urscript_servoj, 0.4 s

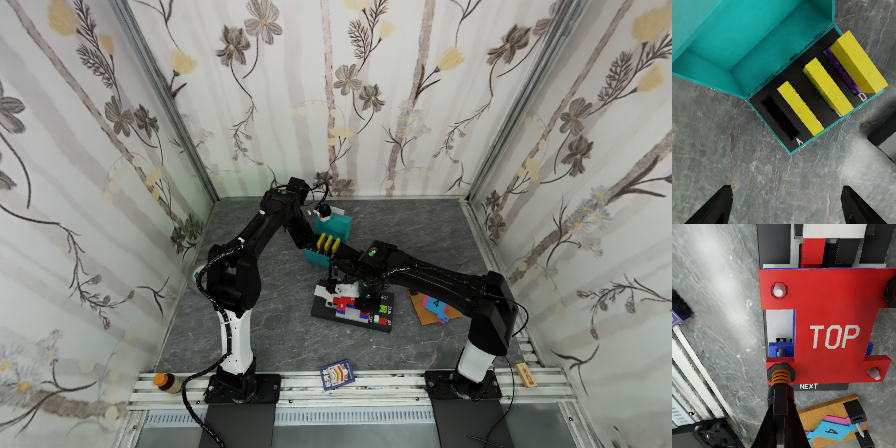R joints 54 101 86 -76 1 -23, 191 -44 143, 0 -3 -100, 97 -23 1, 7. L joints -18 117 108 -65 7 43, 430 149 155, 21 -18 -96, -87 -48 -11, 78. Camera -130 52 908, 63 -1 -78, -2 -100 0
servoj([0.9505, 1.7684, 1.5093, -1.3190, 0.0219, -0.4001]) # right
rq_move(236) # right
servoj([-0.3082, 2.0392, 1.8765, -1.1386, 0.1187, 0.7443]) # left
rq_move(48) # left

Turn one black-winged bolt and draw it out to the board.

servoj([0.9486, 1.7552, 1.5479, -1.3669, 0.0189, -0.3995]) # right
rq_move(255) # right
rq_move(47) # left
